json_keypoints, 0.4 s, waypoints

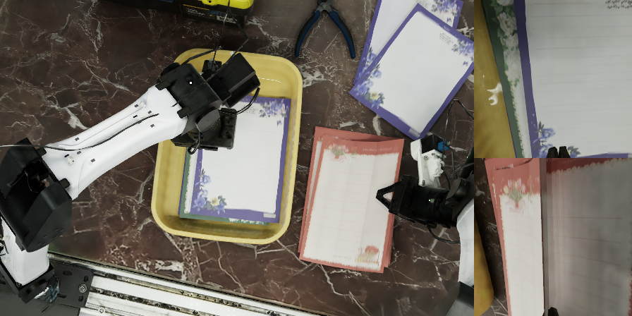R 271 -273 69, 13 58 -80, -4 -81 -59, 0. L 299 46 97, -1 -8 -100, 10 -99 8, 0. Camera 74 -53 1078, 20 4 -98, 21 -98 0
{"right": {"points": [255.5, -343.4, 165.2, 271.8, -265.2, 75.0, 271.0, -281.6, 62.9]}, "left": {"points": [299.7, 55.1, 217.0, 299.7, 35.7, 98.1, 297.7, 55.5, 96.6]}}

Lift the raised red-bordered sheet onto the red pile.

{"right": {"points": [260.2, -364.1, 119.7, 277.5, -275.3, 38.0, 278.7, -308.8, 12.7]}}
